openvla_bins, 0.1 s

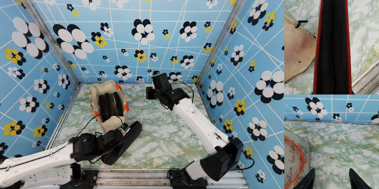R 58 -18 680, -24 -14 96, 97 -5 23, 58. L -112 258 622, 34 23 91, 77 49 -41, 25. Camera 798, 0 -64 -77

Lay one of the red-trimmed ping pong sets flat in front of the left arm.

119 125 121 122 124 126 158 122 127 125 129 133 140 0
